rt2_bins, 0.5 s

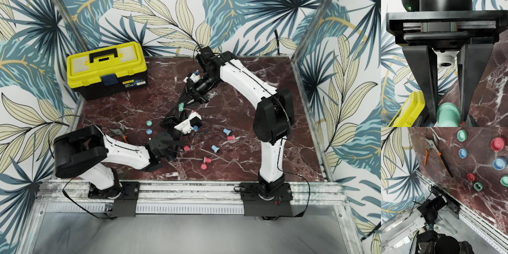R 290 27 208, -30 74 -60, -9 -65 -76, 24. L 260 34 212, 98 -18 3, -10 -63 -77, 38. Camera -159 -24 879, 46 2 -89, 1 -100 -2

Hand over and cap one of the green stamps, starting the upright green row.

0 128 128 128 128 128 128 255 128 128 128 128 129 127 255
